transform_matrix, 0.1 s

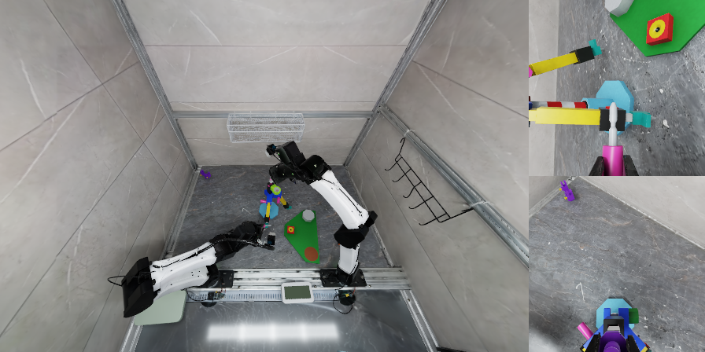R 357 22 368, 56 43 -71, 60 -80 0, 19. L 196 74 150, 62 -54 -57, -66 4 -75, 13. Camera -122 65 910, 65 -1 -76, -1 -100 0
right matrix: 0.567 0.602 0.563 0.357 0.425 -0.799 0.426 0.022 0.706 -0.003 -0.708 0.368; gripper: 0.019
left matrix: -0.426 -0.662 0.617 0.196 -0.840 0.036 -0.542 0.074 0.337 -0.749 -0.571 0.150; gripper: 0.013

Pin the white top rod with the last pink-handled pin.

right matrix: 0.568 0.602 0.561 0.357 0.425 -0.798 0.427 0.022 0.705 -0.005 -0.709 0.368; gripper: 0.000
left matrix: -0.401 -0.447 0.800 0.222 -0.888 -0.024 -0.459 0.084 0.224 -0.894 -0.387 0.204; gripper: 0.000
